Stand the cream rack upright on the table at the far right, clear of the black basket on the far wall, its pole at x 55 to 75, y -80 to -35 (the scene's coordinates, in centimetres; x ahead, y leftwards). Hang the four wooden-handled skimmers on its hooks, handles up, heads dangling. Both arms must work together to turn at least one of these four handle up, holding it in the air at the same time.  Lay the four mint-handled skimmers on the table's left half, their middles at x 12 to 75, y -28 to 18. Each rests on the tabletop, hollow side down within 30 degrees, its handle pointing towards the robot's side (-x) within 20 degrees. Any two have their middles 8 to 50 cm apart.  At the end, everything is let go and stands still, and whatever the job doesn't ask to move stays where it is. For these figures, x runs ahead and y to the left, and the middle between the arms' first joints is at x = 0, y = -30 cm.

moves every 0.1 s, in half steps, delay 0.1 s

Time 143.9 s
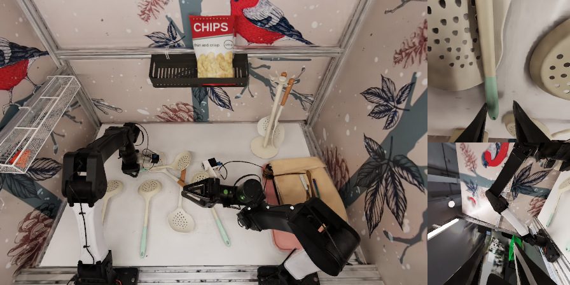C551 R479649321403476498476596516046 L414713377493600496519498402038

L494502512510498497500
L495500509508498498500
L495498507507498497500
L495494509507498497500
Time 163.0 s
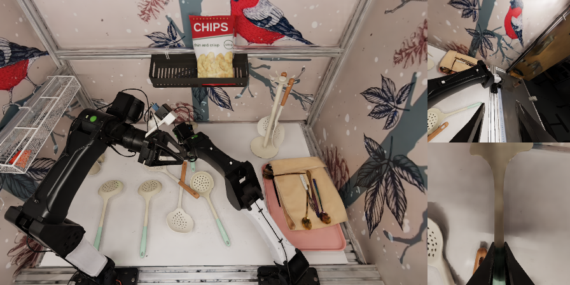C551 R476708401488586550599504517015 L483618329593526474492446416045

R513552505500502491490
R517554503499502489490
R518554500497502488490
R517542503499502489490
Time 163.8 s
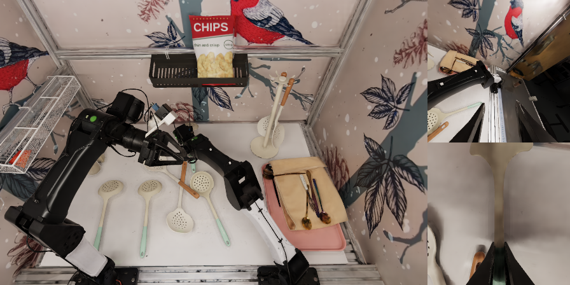C551 R477712402490586551599501516015 L483618329593526474492446416045

R509520500
R504504498
hold
R501498497
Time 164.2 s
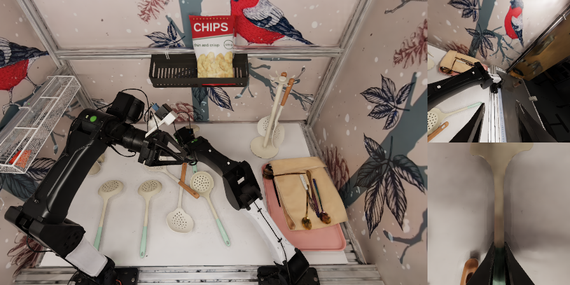C551 R478715402492586551599499516015 L483618329593526474492446416045

R500496496
R500496496
R500496496
R500496496
R500496496
R500496496
R500496496
R500496496
R501496497
R501496497
R501496497
R501496497
R501496497
R502498499498500501527
R501502502500500500527
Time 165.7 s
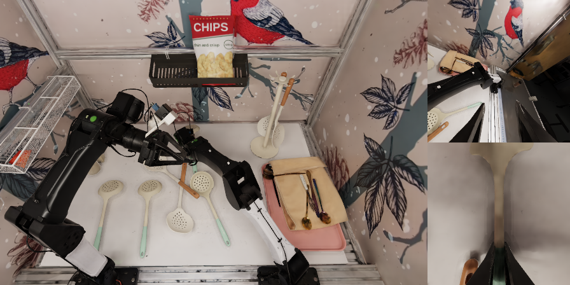C551 R478716402493586550599499516019 L483618329593526474492446416045

R499482503501500502522
R495460507
R492442511507500505500 L507526514511502508500
R489428514508500507500 L513552527519502515500
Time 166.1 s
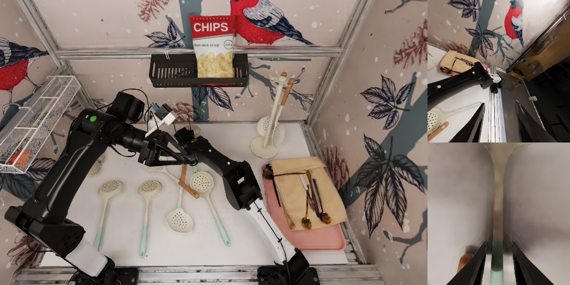C551 R479715400495588547599497517041 L483618329593527474492447416045

R487430515509500509500 L517566534521502521500
R491426513514500511500 L520582541523504524500
R494430510514500511500 L521590543526508527500
R494432510517502512500 L517582540526508525500
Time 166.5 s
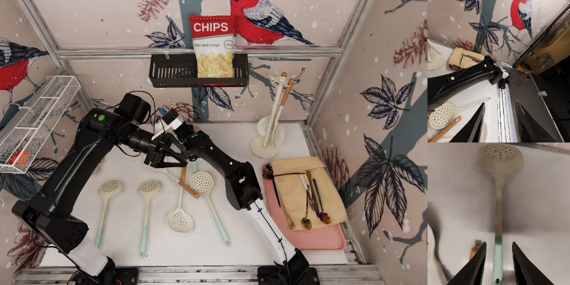C551 R479707399494587549599498517041 L485627334589539477495456410045

R508416525520506513500 L514582538526510525500
R527414533520508513500 L510578535528510526500
R536420538517510512500 L510572531527510523500
R552424539516514510500 L509574529525512524500
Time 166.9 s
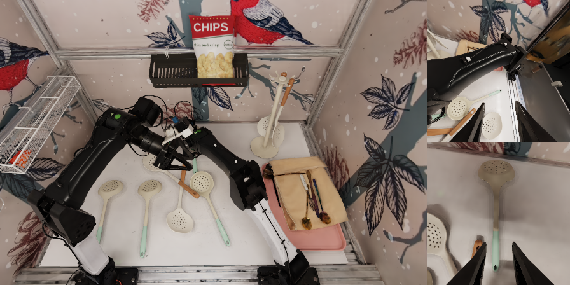C551 R483697401492585553599501514041 L487639338582552478496467406045

R557426539515514508500 L509578531526514525500
R557430530512514507500 L509582531524514526500
R561430526512514507500 L507584532522516527496
R564430522512514506500 L503580530524518526500
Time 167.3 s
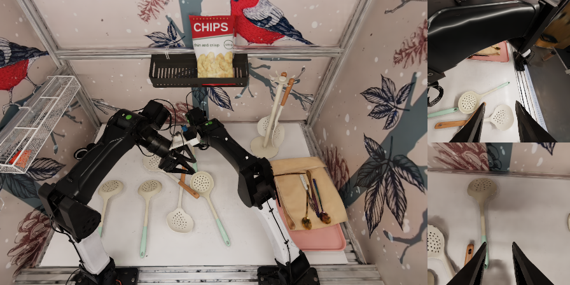C551 R493688405494583556600503507041 L487649342574564480492478403045

R565432520512514506500 L503578530523518524500
R565430520512514506500 L501576526521520525500
R568434516511514504500 L501576524521520525500
R567436514511514504500 L501576524519520526500
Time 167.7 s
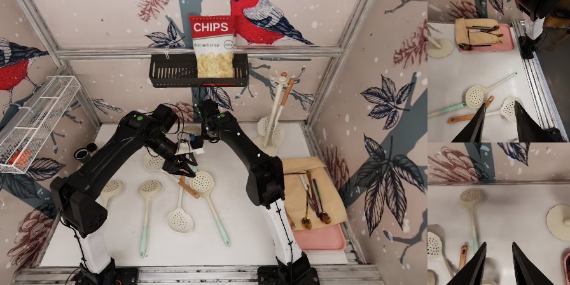C551 R505679407497581558600504500041 L487659345564574481485487402043

R544454512509510505500 L497582526522524527500
R520472510508506503500 L495590527524528531500
R502486508508502503500 L491596527524534535500
R493492508507500501500 L488600526523536538500
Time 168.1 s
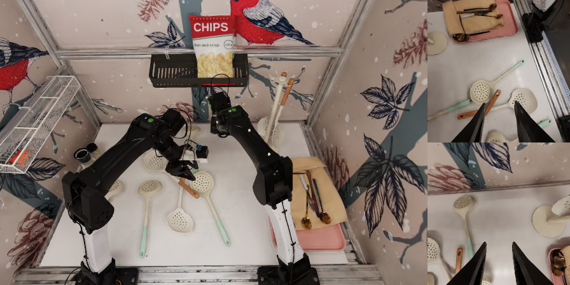C551 R512674408499581559600504495041 L486669348551584482474496404043

R491488509508500503500 L484598523522538536500
R488480512511500504500 L482588522522538536500
R488482512511500504500 L486562518517528525500
R490482511509500505500 L486560513512526525495
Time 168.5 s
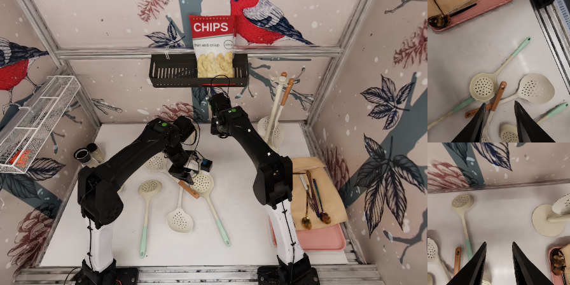C551 R512675408499581559600505495041 L484680350534593484457501410043

R493484508508500503500 L488558512510524524495
R495490504 L487560511508524525500
R499494503 L492552506503518521500
L492544506504516518500
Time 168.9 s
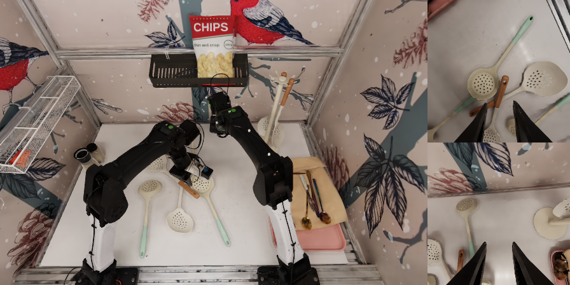C551 R511672409498579562600506495041 L482686352524596487447501415038

R502506499 L491538504503514516500
R502508499 L493538503501514515500
R502506499 L492542502499514516500
R502506499 L494544501499514516500
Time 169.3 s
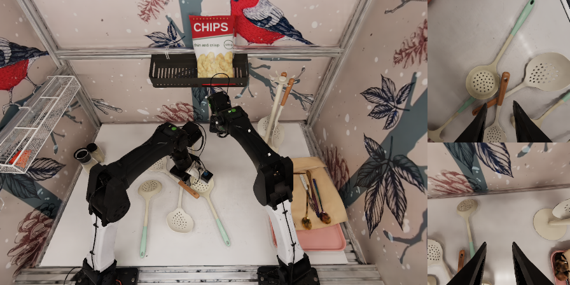C551 R511672409498578562600506495041 L481688353519598489443502418038

R502506499 L494540501499514516500
R502506499 L496534500500510513500
R502504499 L495530498496506511500
R502504499 L496524497497504508500
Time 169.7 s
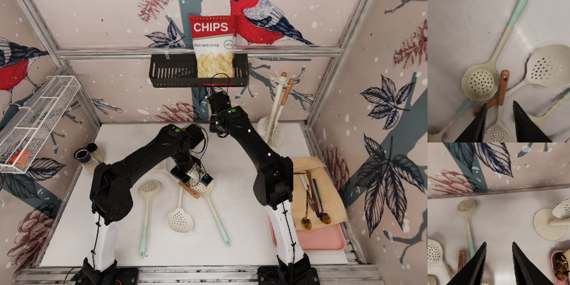C551 R511672409498578562600506495041 L480691354514599490438501422038

R502504499 L497524495495502507500
R502504499 L497524495495502507500
R502504499 L497524495495500507500
R502504499 L497522495495500507500
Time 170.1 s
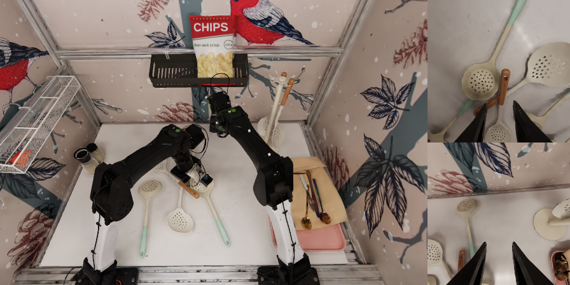C551 R511672409498578562600506495041 L480692354512599490437500422038

R502504499 L499514494495500504500
R502504499 L500506496
R502504499
hold
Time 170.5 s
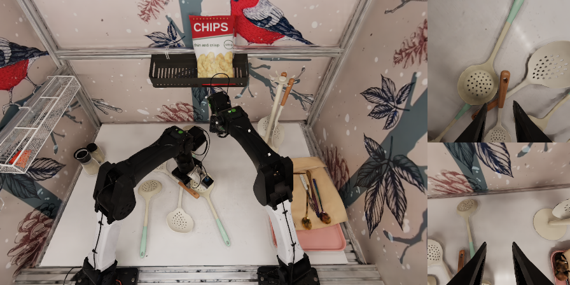C551 R511673409498579562600506495041 L481694354511599489436498423038

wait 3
L498526487499506494500
L499546479497510490500
L501554475500512487500
L515524490508512476500
L526490508514510473500
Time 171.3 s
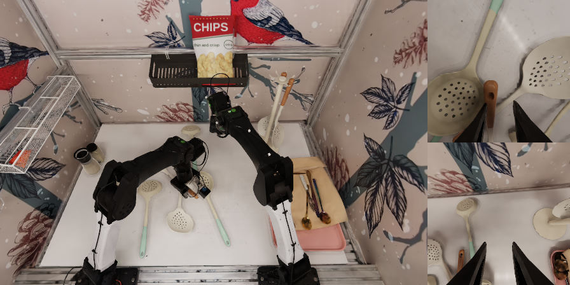C551 R511673409498579562600506495041 L477706348506598481435490425038

L531480514515508475500
L529482515513504480500
L523490507510504484500
L521490503508504485500
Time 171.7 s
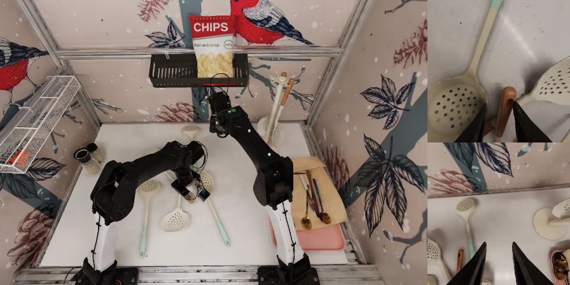C551 R511673409498579562600506495041 L478710348511598483432495426038

L521490503508502485500
L521488503506502486500
L520488504506502486500
L520488504507502488500
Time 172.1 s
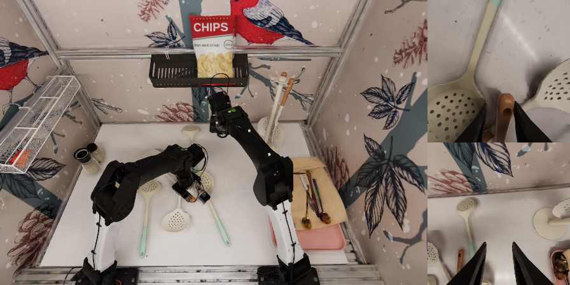C551 R511673409498579562600506495041 L479713348512598484432497427038

L517486503506502488500
L517480503506502488500
L515478504504500489500
L515478504504500489500
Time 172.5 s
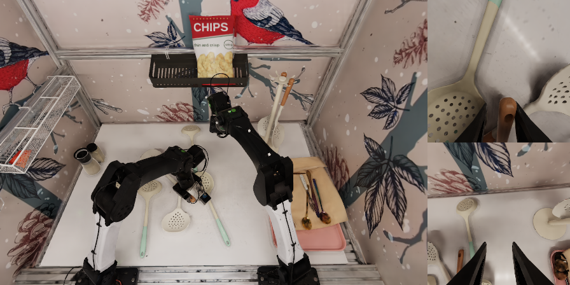C551 R511673409498579562600506495041 L480714348513598485431498427038

L513478505504500489500
L513478505504502489500
L512478503505502491500
L508478503503500492500
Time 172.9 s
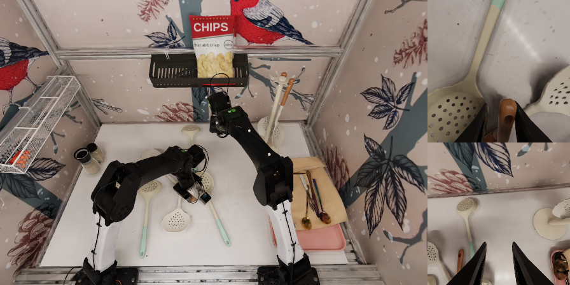C551 R511673409498579562600506495041 L481713348514598485431499427038

L505482502504500494500
L503490501
hold
L497504499
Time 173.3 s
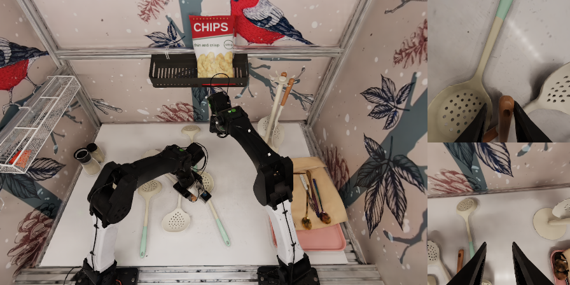C551 R511673409498579562600506495041 L482710348518598487432502427038

L497506499
L497506499
L497504499
L497504499
L497504499
L498504501
hold
L498502501501500502462
L498502501501500502462
L498502501501500502479
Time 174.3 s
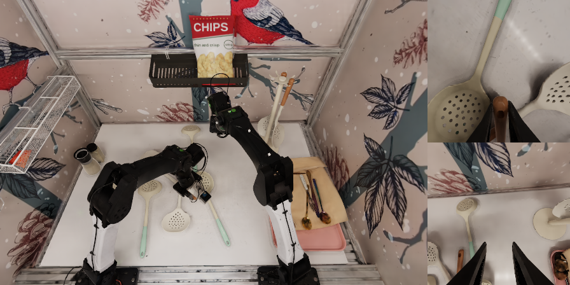C551 R511673409498579562600506495041 L481711348517598486431502427021

L498502501500500500480
L498502501500500500480
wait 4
R498476496504498513500 L500470500
R497452493511496528500 L500438500
R495418485518494542500 L504406503
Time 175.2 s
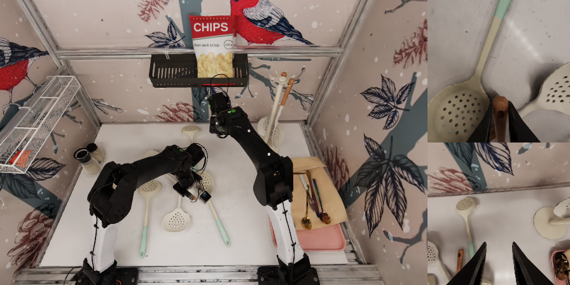C551 R511677407497581559600507496041 L481710347517598485431501427021

R494370487530494552500 L504384505
R493336490541492558500 L505372502501496497490
R487334486544488559500 L504368494498494496490
R486350476541484558500 L518370491494482487490
